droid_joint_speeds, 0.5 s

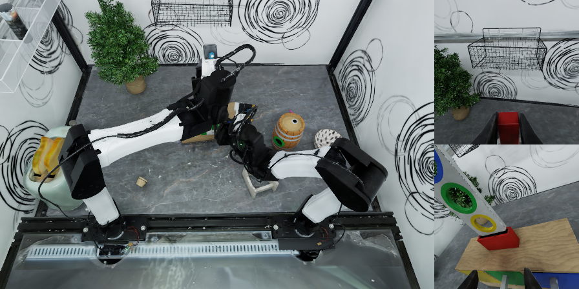R joints 47 84 28 42 19 35, 318 -39 164, 86 46 -22, 30 -81 -50, 49. L joints -59 98 84 3 -66 -10, 370 6 366, 98 15 -10, 15 -99 1, 22. Camera -199 -8 881, 51 -2 -86, -2 -100 1

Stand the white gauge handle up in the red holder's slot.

[0.00, 0.00, 0.00, 0.00, 0.00, 0.00, 0.47, -0.02, -0.02, 0.02, -0.02, -0.01, -0.01, 1.00]
